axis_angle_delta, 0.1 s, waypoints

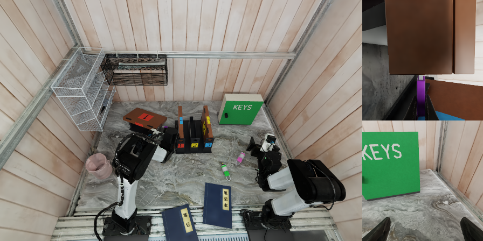R 346 -358 124, 95 -28 -14, -28 -96 0, 93. L 473 128 69, 92 0 -39, 39 -18 90, 9. Camera -106 90 878, 62 -3 -78, -4 -100 1

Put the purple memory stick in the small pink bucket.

right position: 0.0 0.0 0.0
left position: -2.6 2.1 8.5; rotation: 0.34 0.72 -0.61 13.9; gripper: 0.5
